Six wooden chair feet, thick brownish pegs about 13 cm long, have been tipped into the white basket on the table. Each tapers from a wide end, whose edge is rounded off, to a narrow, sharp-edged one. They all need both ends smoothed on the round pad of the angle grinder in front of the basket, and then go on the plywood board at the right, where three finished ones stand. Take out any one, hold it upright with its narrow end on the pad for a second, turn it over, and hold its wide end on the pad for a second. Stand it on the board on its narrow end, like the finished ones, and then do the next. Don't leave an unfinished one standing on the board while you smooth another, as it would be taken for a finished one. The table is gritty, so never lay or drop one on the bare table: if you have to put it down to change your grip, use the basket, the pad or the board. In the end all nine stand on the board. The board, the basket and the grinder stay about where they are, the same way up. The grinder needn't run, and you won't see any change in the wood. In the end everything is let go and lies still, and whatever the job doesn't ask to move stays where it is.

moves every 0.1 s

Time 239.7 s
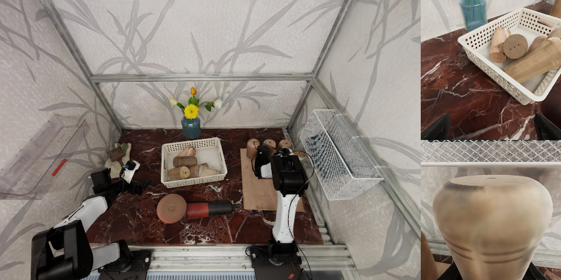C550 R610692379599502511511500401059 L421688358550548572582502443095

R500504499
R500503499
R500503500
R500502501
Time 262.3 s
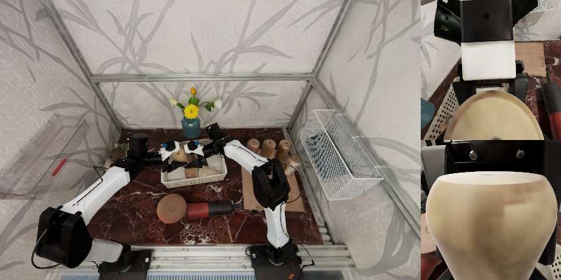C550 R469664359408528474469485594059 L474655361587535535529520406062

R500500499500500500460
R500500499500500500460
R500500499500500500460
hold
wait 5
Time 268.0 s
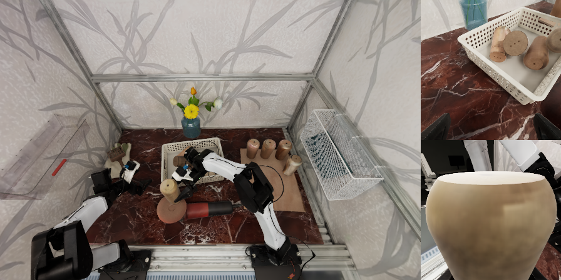C550 R461667321428507431431502572059 L421689358549549572582501443094

hold
hold
R500511500
R500521500
R500527500
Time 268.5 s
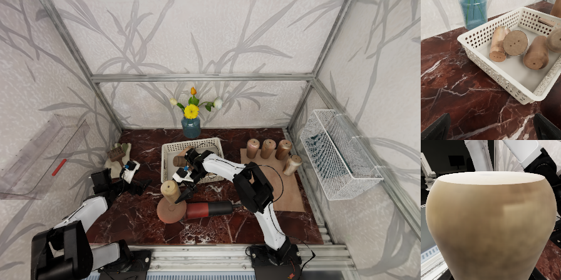C550 R461669320428507431431502572059 L421689358549549572582501443094

R499523502
R498522503
R498523503
R499523502
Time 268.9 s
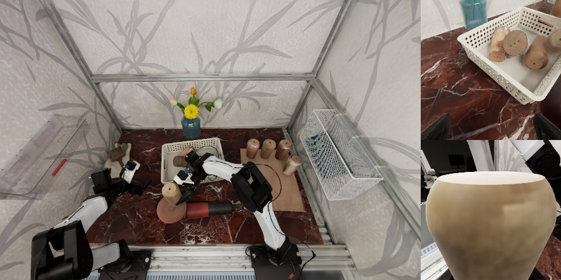C550 R461674320428507431431502572059 L421689358549549572582501443094

R499522502
R499519502
R499518502
R499518502
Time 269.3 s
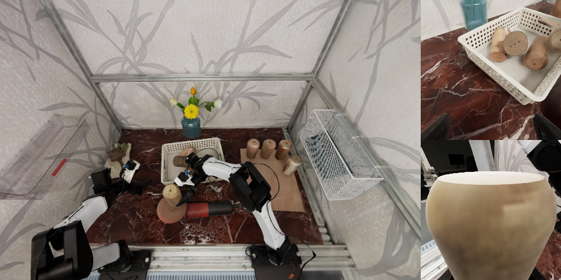C550 R461677320428507431431501572059 L421688358549549572582501443094

R499518502
R499518502
R499515501
R499512501
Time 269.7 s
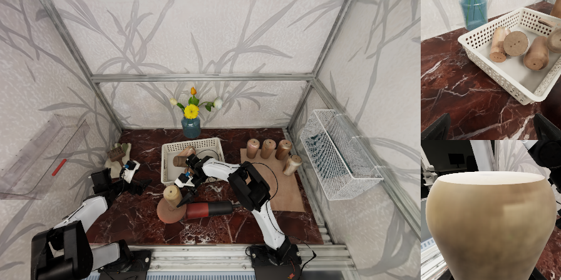C550 R461679320428507431431501572059 L421688358549549572582501443094

R499511502
R499509502
R499509501
R499509502
R499509501
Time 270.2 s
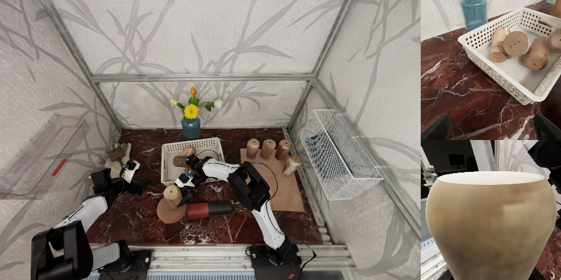C550 R461679320428506431431501572059 L421688358549549572582501443094

R499509501
R499509501
R499509502502500497490
R499509501502500497490
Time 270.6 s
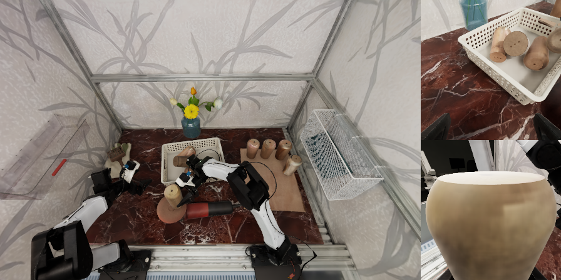C550 R461679321428503431431502572059 L421688358549549572582501443094

R499508501503500497490
R500508500503500497490
R500508500503500497490
R499508500503500497490
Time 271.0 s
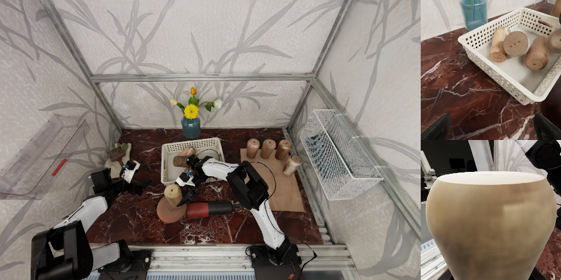C550 R461679321428503431431502572059 L421688358549549572582501443094

R500507500503500497490
R500507500502500497490
R500507500502500497490
R500507500
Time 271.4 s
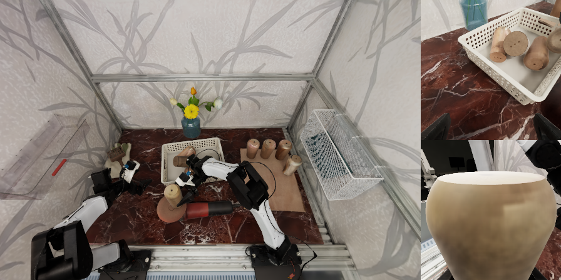C550 R461679321428504431431501572059 L421688358549549572582501443094

R500507499
R500506499
R500506500
R500506500
R500506499
R500506499
R500506499
R500506500
R501484500
R502462501501501498490
R502440500
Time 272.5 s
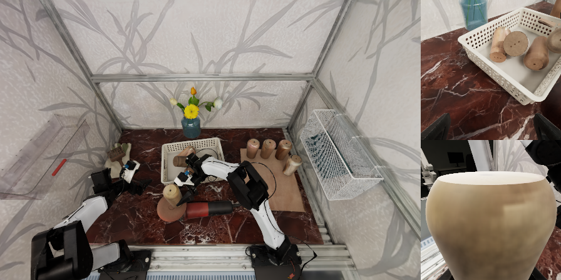C550 R461679322428511431431502572059 L421688358549549572582501443094

R502420498
R504421497496500505490
R505424494494500510490
R506413490492499512490
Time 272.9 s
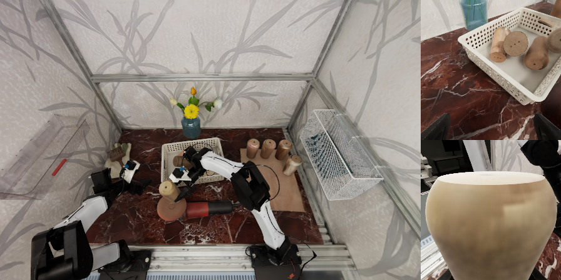C550 R460673323429520433432504573059 L421688358549549572582501443095

R506421490491499512490
R505424490491499513490
R506410489491499514490
R506417488491499514490
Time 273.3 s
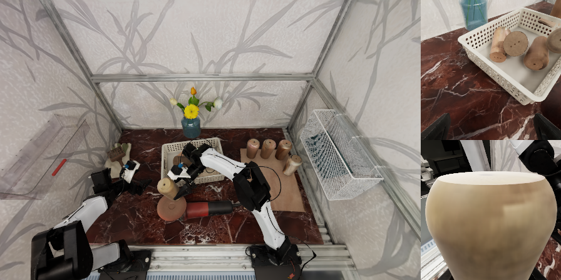C550 R459667324429522433432505573059 L421688358549549572582501443095

R506420489492499515490
R507432487474502498490
R507439487456506481490
R506442488443510469490
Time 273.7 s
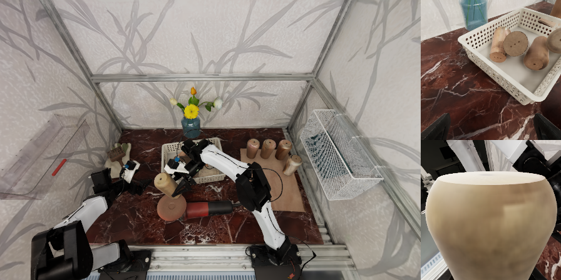C550 R459661324429522433439527574059 L421688358549549572582501443095

R505448489435512461490
R505448489432512458490
R505445490432513458490
R505444490431513457490
